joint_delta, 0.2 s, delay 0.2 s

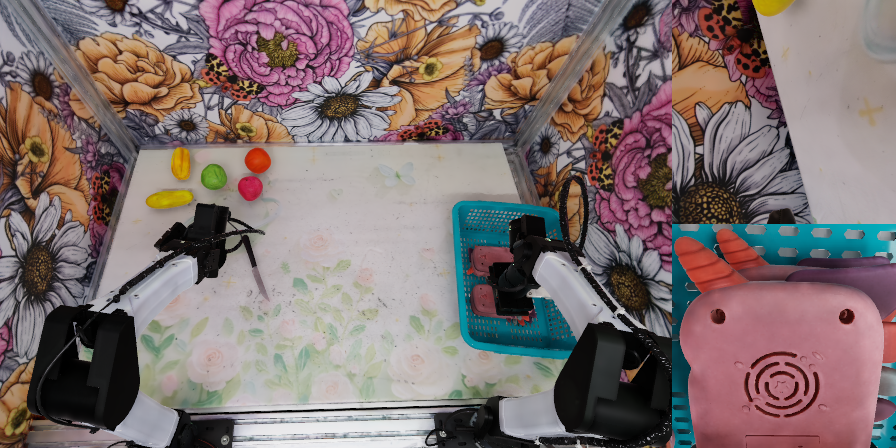R joints -12 93 58 -54 7 82, 261 -382 52, -1 -11 -99, -100 7 0, 67. L joints -10 100 58 -20 -55 35, 390 371 110, 42 76 -50, -27 -42 -86, 0. Camera 31 6 843, 48 -2 -88, -3 -100 1

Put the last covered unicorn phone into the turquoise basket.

R496513494518508523460
